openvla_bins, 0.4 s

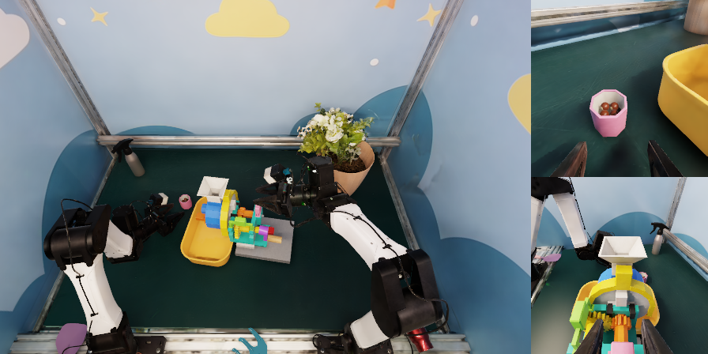R -16 53 785, -96 3 29, 16 -78 61, 37. L -323 121 1015, 60 -40 69, 78 48 -41, 56. Camera 898, 0 -63 -77

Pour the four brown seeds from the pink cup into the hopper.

128 128 128 128 128 128 96 137 124 141 129 127 126 149
